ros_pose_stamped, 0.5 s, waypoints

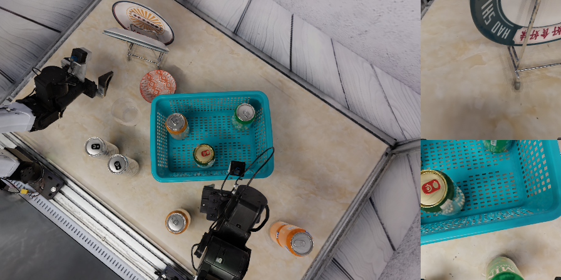R 314 -223 220, 46 23 -85, 46 -89 1, 84. L 382 336 85, 87 13 -48, 11 -99 -6, 88. Camera 277 -188 960, 15 11 -98, 59 -81 0
right_pose: {position: {x: 0.3144, y: -0.2233, z: 0.2201}, orientation: {x: -0.935, y: -0.232, z: -0.263, w: 0.060}}
right_gripper: {position: 0.0843}
left_pose: {position: {x: 0.3822, y: 0.3357, z: 0.0845}, orientation: {x: -0.861, y: -0.034, z: -0.505, w: 0.054}}
left_gripper: {position: 0.0882}

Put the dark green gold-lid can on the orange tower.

right_pose: {position: {x: 0.3202, y: -0.1372, z: 0.1660}, orientation: {x: -0.898, y: -0.324, z: -0.280, w: 0.098}}
right_gripper: {position: 0.0852}
left_pose: {position: {x: 0.3822, y: 0.3358, z: 0.0847}, orientation: {x: -0.860, y: -0.033, z: -0.506, w: 0.054}}
